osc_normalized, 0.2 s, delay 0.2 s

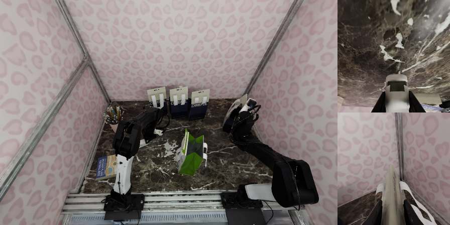R 422 -362 273, 88 -48 -4, -48 -87 -10, 28. L 340 217 51, -18 31 -93, -90 -44 3, 30. Camera -103 70 877, 63 0 -77, -2 -100 -1

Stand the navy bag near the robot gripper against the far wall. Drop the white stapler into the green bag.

[0.000, 0.000, 0.000, 0.000, 0.000, 0.000, 1.00, 0.002, 0.000, 0.002, 0.000, 0.000, 0.000, 1.00]
